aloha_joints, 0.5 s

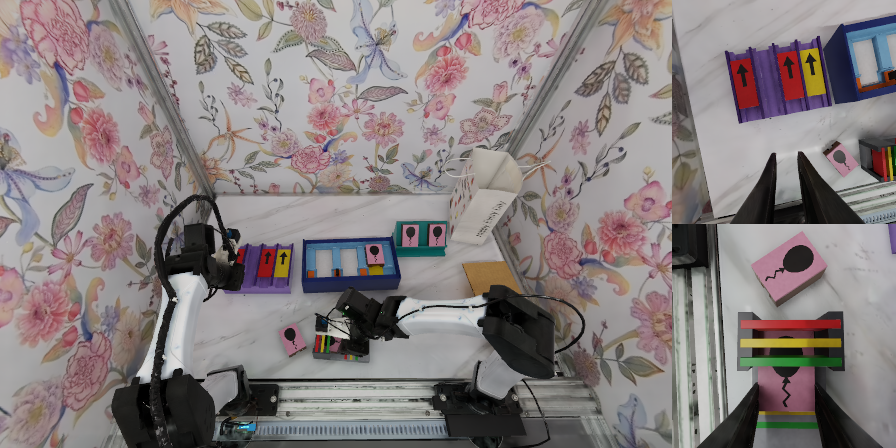R joints 64 97 52 -19 -10 -20, 136 40 46, 2 46 -89, 100 -8 -1, 53. L joints 11 66 59 -58 10 18, 262 325 183, 43 -9 -90, -17 -99 2, 23. Camera -135 57 881, 64 0 -77, -1 -100 0
[0.187, 1.158, 1.027, -1.016, 0.170, 0.317, 0.25, 1.110, 1.684, 0.899, -0.337, -0.181, -0.344, 0.57]

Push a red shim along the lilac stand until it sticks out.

[0.005, 1.937, 1.720, -1.158, 0.040, 0.035, 0.00, 1.037, 1.514, 0.726, -0.353, -0.197, -0.420, 0.43]
